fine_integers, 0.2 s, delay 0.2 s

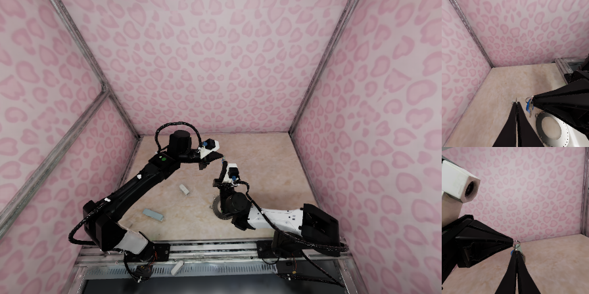R 270 -63 321, 98 4 18, 8 -97 -22, 2. L 307 -42 329, 20 -93 -32, -97 -14 -20, 2. Camera -101 -45 888, 63 0 -77, -2 -100 -1
27017,-6310,32063,-18855,1763,-22511,181,30743,-4199,32916,15103,-15192,12901,156

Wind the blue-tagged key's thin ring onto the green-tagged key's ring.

27367,-6059,32299,-18830,1545,-22513,0,30744,-4200,32919,15082,-15197,12902,0
